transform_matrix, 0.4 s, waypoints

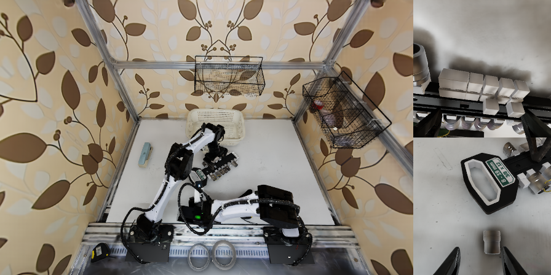R 150 95 58, 69 17 -70, 17 -98 -7, 44. L 362 -6 33, -23 -22 -95, 74 -67 -2, 89. Camera -137 43 890, 62 2 -78, 1 -100 -1
right matrix: 0.699 0.170 0.694 0.150 0.068 -0.983 0.172 0.095 0.712 -0.073 -0.699 0.058; gripper: 0.044
left matrix: 0.634 0.740 -0.225 0.362 0.708 -0.672 -0.217 -0.006 -0.312 -0.022 -0.950 0.033; gripper: 0.089

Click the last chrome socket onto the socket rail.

right matrix: 0.698 0.167 0.696 0.149 0.125 -0.986 0.112 0.077 0.705 0.009 -0.709 0.053; gripper: 0.045
left matrix: 0.639 0.727 -0.250 0.357 0.700 -0.685 -0.204 -0.008 -0.319 -0.045 -0.947 0.016; gripper: 0.090
